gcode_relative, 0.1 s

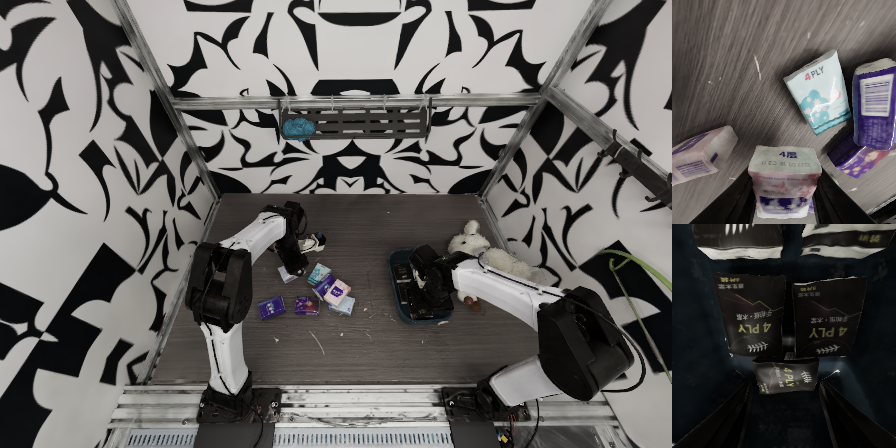R 232 -194 42, -1 0 -100, 7 -100 0, 65. L 362 193 59, -3 -9 -100, -85 -52 8, 44. Camera -54 65 801, 63 0 -78, 0 -100 0

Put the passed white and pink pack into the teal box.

T1 G91 G1 X0.4 Y1.6 Z9.7 A3.0 B0.0 C0.0 S65.2
T2 G91 G1 X-1.0 Y-1.5 Z6.6 A-2.6 B1.8 C1.5 S33.2
